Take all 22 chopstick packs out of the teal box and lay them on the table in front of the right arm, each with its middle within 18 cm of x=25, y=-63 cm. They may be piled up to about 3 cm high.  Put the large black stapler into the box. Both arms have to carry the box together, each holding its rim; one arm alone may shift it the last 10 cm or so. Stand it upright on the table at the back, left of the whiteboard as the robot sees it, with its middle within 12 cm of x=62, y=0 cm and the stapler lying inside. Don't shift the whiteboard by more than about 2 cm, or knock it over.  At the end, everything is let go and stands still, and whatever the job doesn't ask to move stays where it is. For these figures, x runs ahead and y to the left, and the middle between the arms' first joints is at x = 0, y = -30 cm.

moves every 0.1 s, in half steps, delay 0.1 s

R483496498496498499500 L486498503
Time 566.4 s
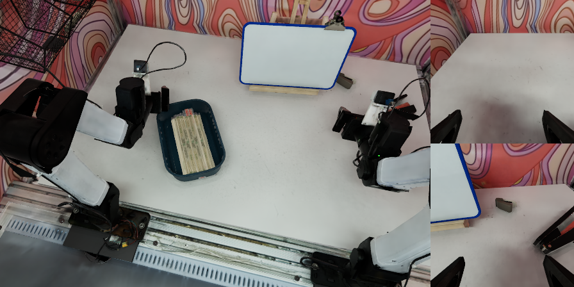C560 R595658367513532594598509483092 L443659393500537593600508497091

R464494496492496500500 L475494506
R440484492485494499500 L461492509
R422474492484490500500 L453488511
R426474491482492500500 L459486510
R428480492478496501500 L471484509502506500500
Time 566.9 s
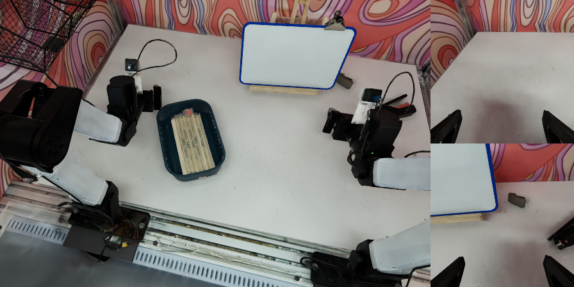C560 R584656365508538592599508489092 L436660394497538592600508500091

R427488489473498500500 L482480510502508500500
R421488486471496499500 L484480512504506499500
R452492487479500499500 L491478513504506499500
R456492486479500499500 L499478513506506499500
R447494484477500499500 L503476512506504501500
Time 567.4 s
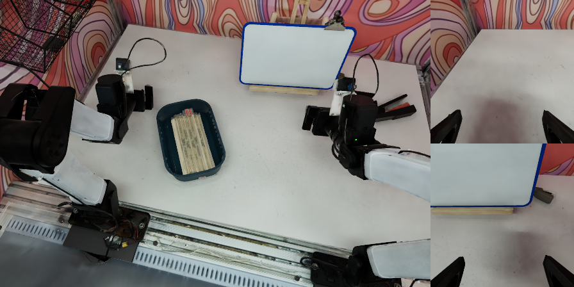C560 R569653364501550587600506495092 L431660394498540592600508499091

R424484485477496499500 L503474512508504500500
R442478491486498501500 L501474512508502500500
R450484487484500500500 L501474512508502498500
R445490484479500499500 L501476512506502499500
R424486485479496499500 L500482508
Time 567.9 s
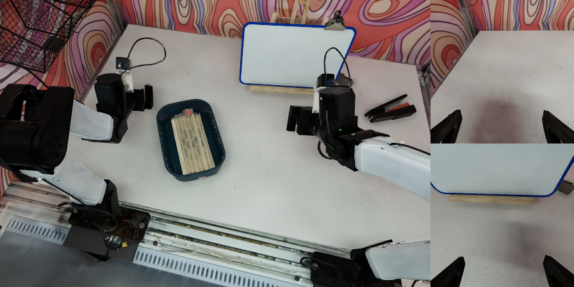C560 R556652362498560580600505499092 L431659395499539592600508497091

R442490491484498500500 L501492504
R450506487479500497500
R447512484474500496500 L500506498
R424506483474496496500
R443500487481498498500
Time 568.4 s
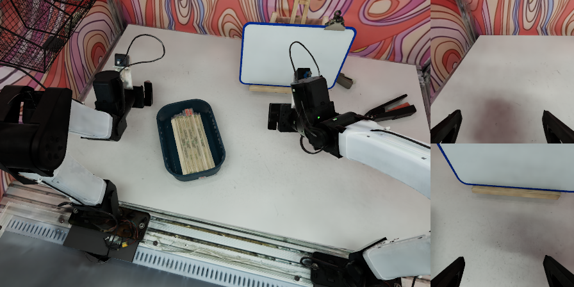C560 R541651361493569572600505504092 L431657396500538593600508497091

R449502485481498498500
R445506484479498497500
R424506483474496496500
R441502485481496496500
R446504482479498497500
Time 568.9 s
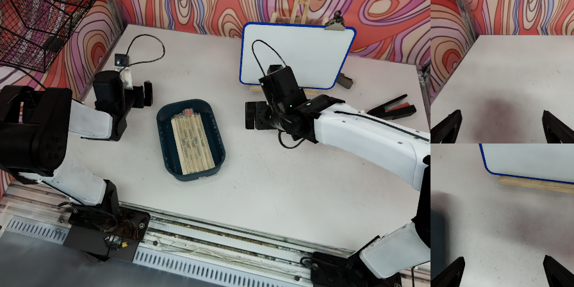C560 R526650360489576564599506510092 L431657396500538593600508497091

R444508481477496497500
R424506481475494498500
R438506480479494499500
R441508475477494497500
R439510476474494496500
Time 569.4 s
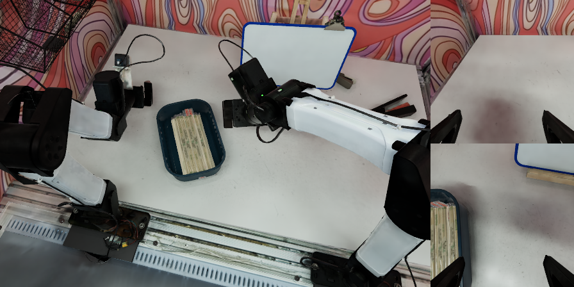C560 R514650358487583555599507513092 L431657396500538593600508497091

R420508476472492496500
R441508475477492497500
R444510470475494498500
R444510470472494496500
R422508473472492496500
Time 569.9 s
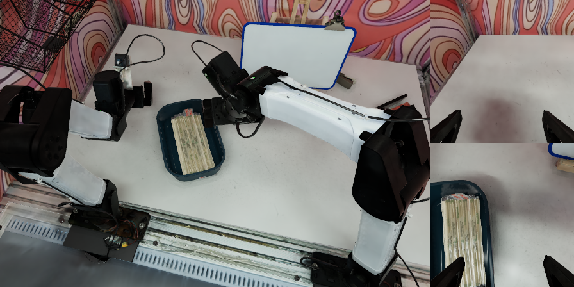C560 R500650357485588544598508517092 L431657396500538593600508497091

R441512469476492495500
R452516464476492493500
R463514468475494491500
R457510475476494495500
R461512472478494495500
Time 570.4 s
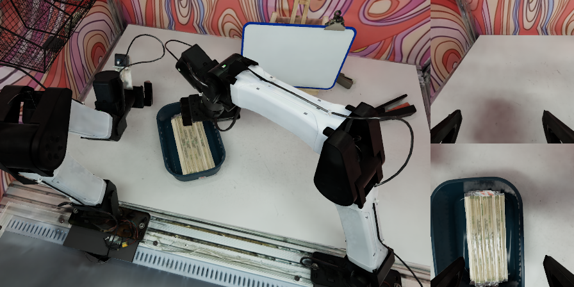C560 R487650357482592534597511522092 L431657396500538593600508497091

R472516468478494493500
R485514471482496492500
R488514474484498494500
R490512474486498493500
R486512477486498495500
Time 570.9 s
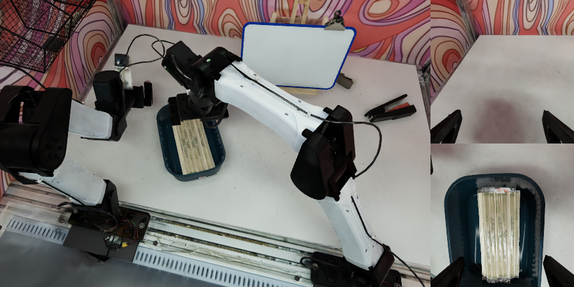C560 R481650355481594527596512523092 L431657396500538593600508497091

R484512477488496495500
R486514477488496493500
R487512479488498493500
R493514479488498495500
R501514477488498493500
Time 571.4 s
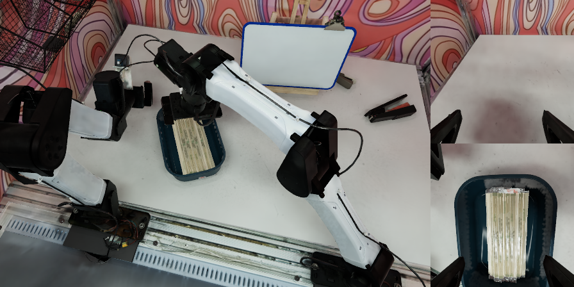C560 R477650355480595525596513525092 L431657396500538593600508497091

R507514478490500492500
R506514482492500494500
R504514483492500494500
R504514483493500496500
R503512485495500495500
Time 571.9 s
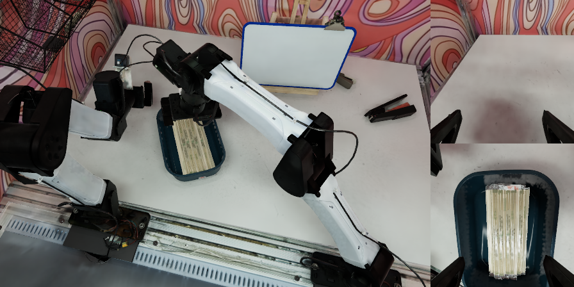C560 R477650354482596523596512524092 L431657396500538593600508497091

R500510490
R501506494
R501506498
R502504501
hold
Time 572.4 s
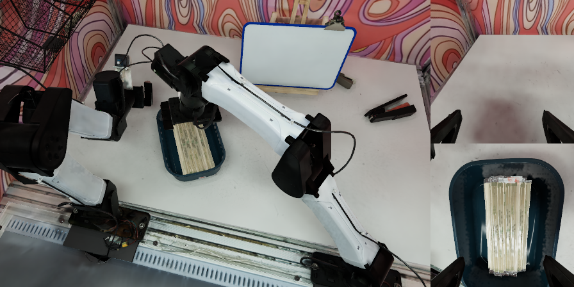C560 R477652352484597520596511524092 L431657396500538593600508497091

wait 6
R501498504
R499496504
R500496502
R500496502
R498516500500500498500
R498536499499500494500
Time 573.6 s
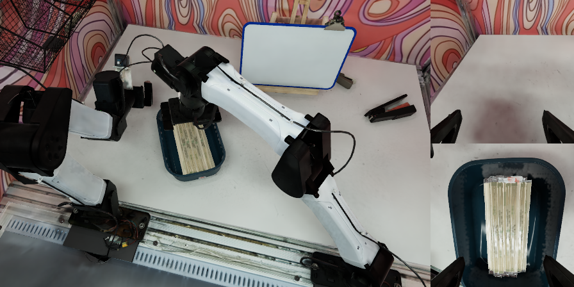C560 R477652352484597520596511524092 L431657396500538593600508497091

R497564497495500489500
R497582497492500483500
R495594495491500481500
R494570493494498485500
R498550492495498489500
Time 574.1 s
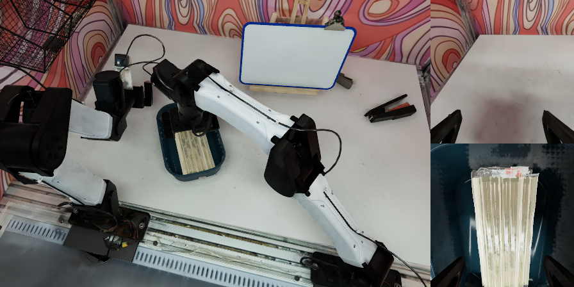C560 R477665352491598516597505524092 L431657396500538593600508497091

R497532495496500493500
R498532499496500493500
R501532496496500493500
R506534490496500493500
R506528490497500495500
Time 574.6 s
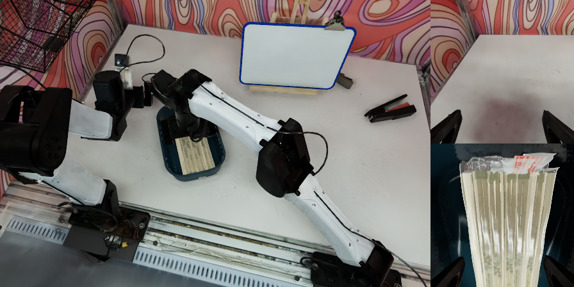C560 R476672352494599514597503524092 L431657396500538593600508497091

R504524493
R498506499
R496504499
R496502499
R498508499
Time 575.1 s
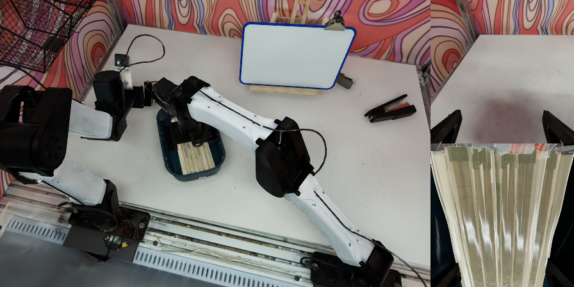C560 R477677351496599511597501524092 L431657396500538593600508497091

R498510499
R496510499
R498510499
R496510499
R498510499
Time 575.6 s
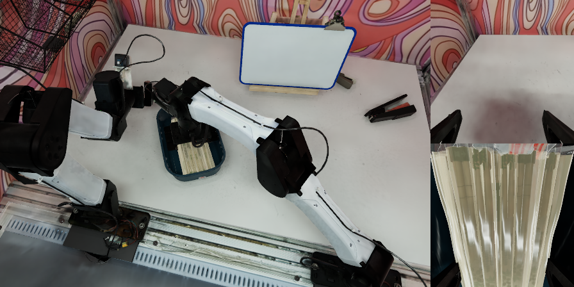C560 R477677351496599512597501524092 L431657396500538593600508497091

R496510499
R498510499
R498510499
R498510499
R496510499
R498510499
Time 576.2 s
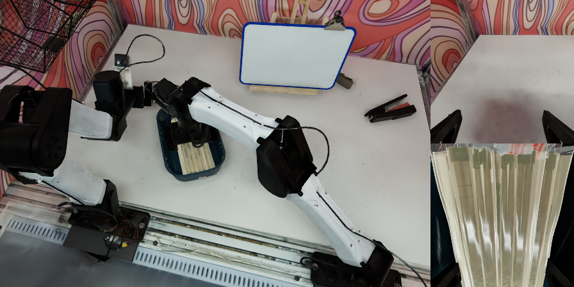C560 R477677351496599513597501524092 L431657396500538593600508497091

R498510499
R498510499
R498510499
R498506499500500498489
R498502499500500498489
R498502499500500498489
R499502496500500498495
R499502496
R499502496
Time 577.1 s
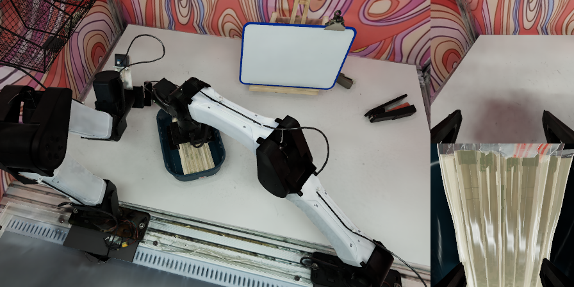C560 R477677352496599513597501524078 L431657396500538593600508497091

R499502496
R499502496
R499498496
R499494496
R499492496
R501488496
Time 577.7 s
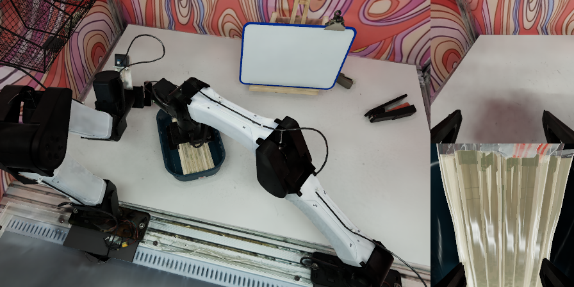C560 R477677352496599514597501523078 L431657396500538593600508497091

R501486496498498500494
R501486496498498500494
R500484498498498500493
R500484498498498500493
R500484498498498500491
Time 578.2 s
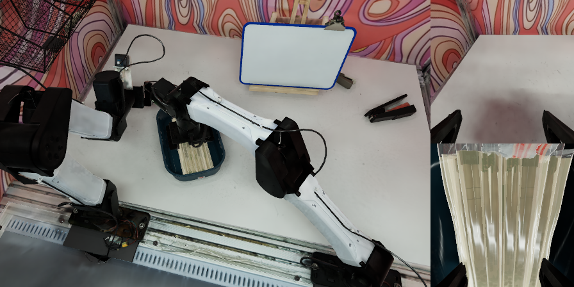C560 R476677352496599514597501523075 L431657396500538593600508497091

R503490495498498500492
R503500495498498499494
R507506494
R507498496
R507498496
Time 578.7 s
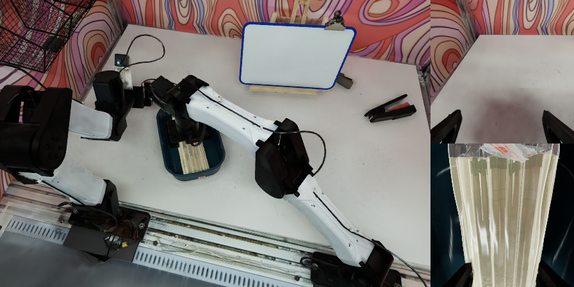C560 R475675352495599514597501524067 L431657396500538593600508497091

R507498496
R507498496
R507500496498500499493
R505500497498500499493
R505502497498500499493
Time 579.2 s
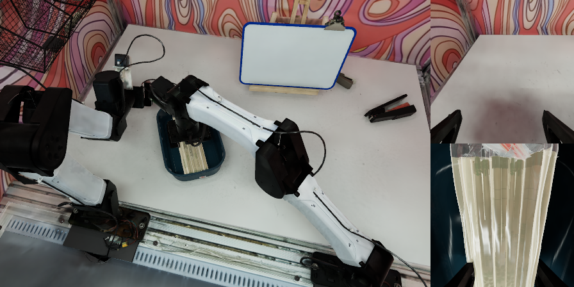C560 R476675352495599514597501524062 L431657396500538593600508497091

R503504497498500499495
R503506497498500499492
R503508495498500499493
R503514497498500499491
R502514500500500500495
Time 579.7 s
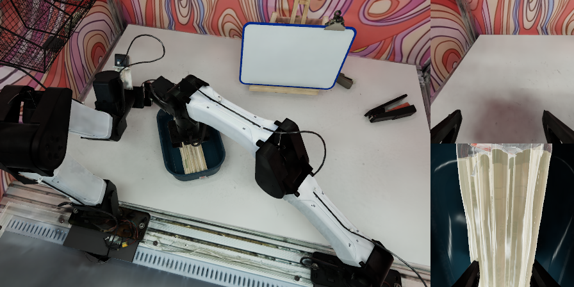C560 R476676351496599513597500524052 L431657396500538593600508497091

R499508502500500502493
R496506501500500502495
R496506501
R496506501
R497506503
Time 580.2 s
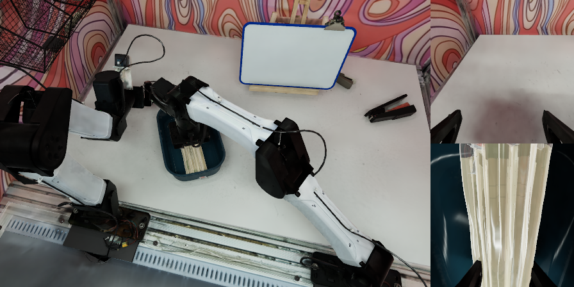C560 R476676351496599513597500524049 L431657396500538593600508497091

R496506501500500502490
R498506500
R498506500
R498506500500500500494
R500510500
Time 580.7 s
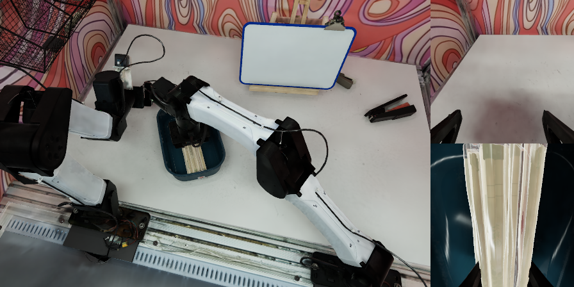C560 R476676351496599513597501524044 L431657396500538593600508497091

R500510500
R500510500
R498510500500500500490
R498510500
R498510500
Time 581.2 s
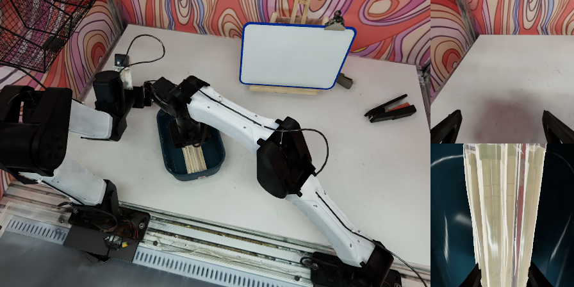C560 R477676351496599513597501524043 L431657396500538593600508497091

R499510502
R499510502
R499510502
R499510502
R498510500
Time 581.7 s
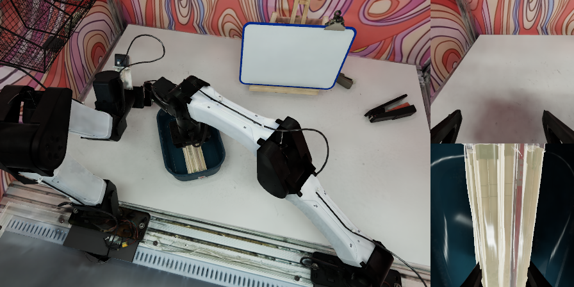C560 R477675351496599513597501524042 L431657396500538593600508497091

R498510500
R499510502
R499510502
R499510502500500500460
R498510500
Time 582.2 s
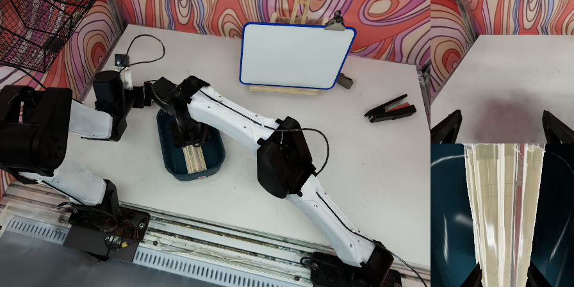C560 R477676351496599513597501524042 L431657396500538593600508497091

R498510500
R498510500
R499510502
R499510502
R499510502
R499510502
R499510502
R499510502
R498510500
R498510500
R498508500
R499506502
R499504502
R499502502
R499500502
R499498502
R499496502
R497492503
R497490503
R497486503
R497484503
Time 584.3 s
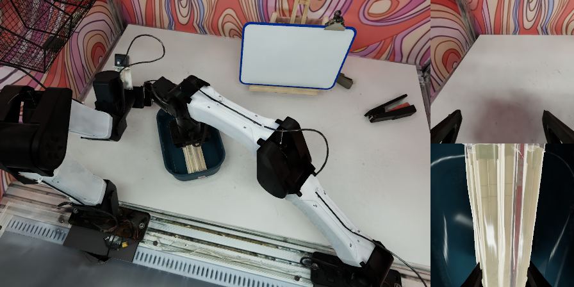C560 R477675351496599513597501524042 L431657396500538593600508497091

R497480503
R497476503
R497472503
R497470503
R497466503501500506490
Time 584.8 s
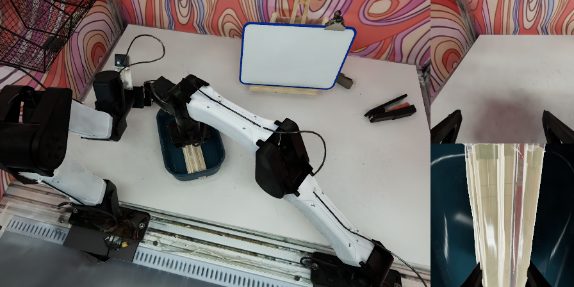C560 R477675351497599512597500524041 L431657396500538593600508497091

R497466503504500507490
R497466503504500507490
R497466503503500505490
R497466503503500505490
R495466503503500505490
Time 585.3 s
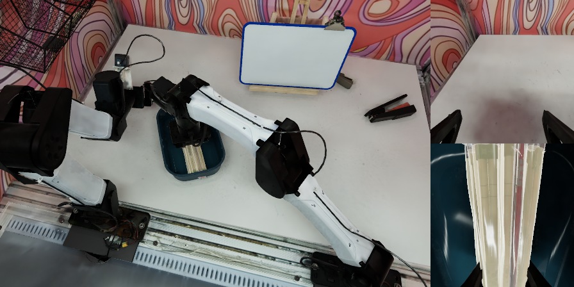C560 R477675351497599512597500524041 L431657396500538593600508497091

R494466501503500505490
R495466503503500505490
R495468503505500505490
R495472505505500505490
R495476505505500505490
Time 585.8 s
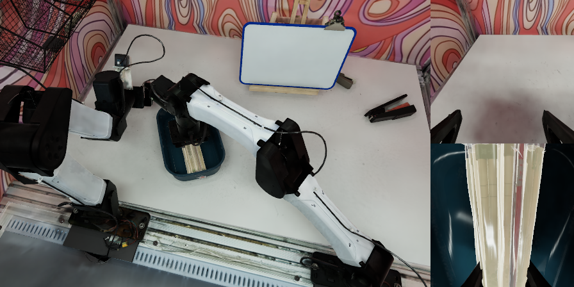C560 R476674350496599511597502524041 L431657396500538593600508497091

R498476507505500503490
R497480505
R497486505
R500494502
hold
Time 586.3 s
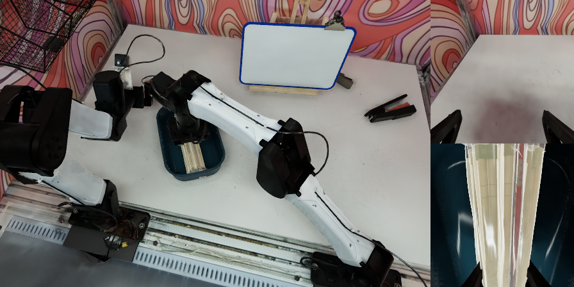C560 R476671351494599513597503524041 L431657396500538593600508497091

hold
hold
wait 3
R500502502500500500508
hold
hold
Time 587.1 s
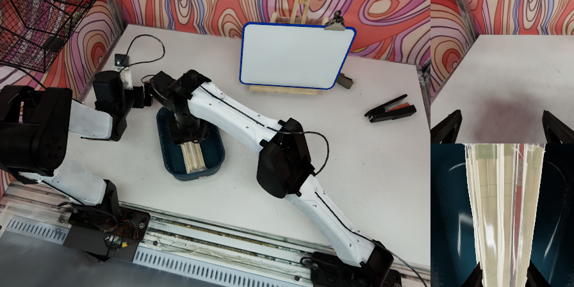C560 R476671351494599513597503524042 L431657396500538593600508497091

hold
hold
hold
R500502498500500500508
hold
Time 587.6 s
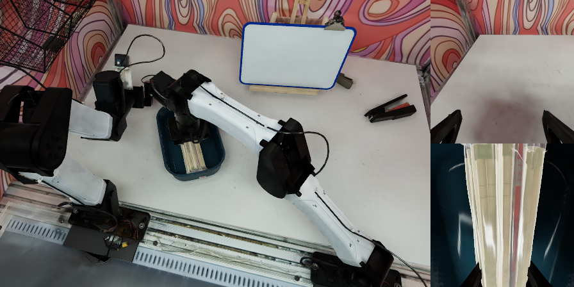C560 R476671351494599513597503524043 L431657396500538593600508497091

R500484500501500504500
R502466500500500508500
R504426499502500518500
R506394499502500526500
R534410494501500520500
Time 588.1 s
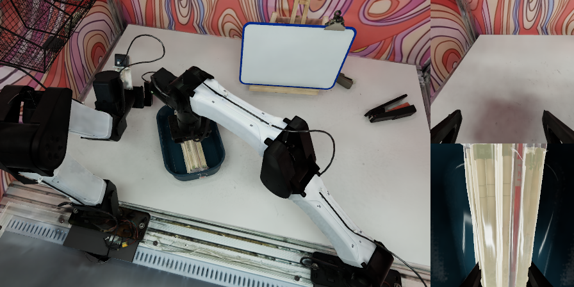C560 R477666350492599513597505525043 L431657396500538593600508497091

R555440491501500512500
R574478482498500500500
R547502491
R544510494500498498500
R552512494501498498500
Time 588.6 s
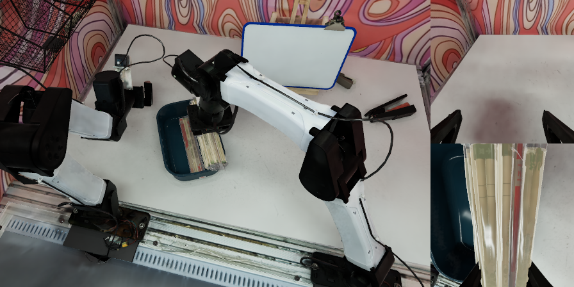C560 R489653346488598513597508524043 L431657396500538593600508497091

R575508486501498494500
R559498498
R558500503505500497500
R561510498503500495500
R577524488500500492500
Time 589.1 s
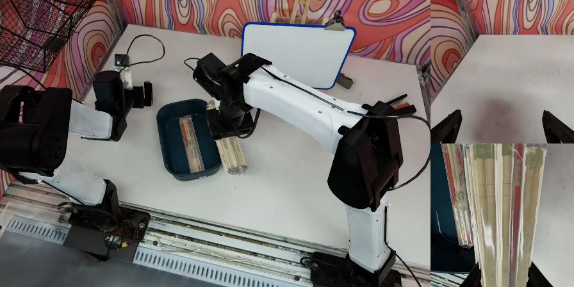C560 R502654343492599513597505524043 L431657396500538593600508497091

R560518494501500494500
R551530498
R547546499
R558564492502498500500
R543550500
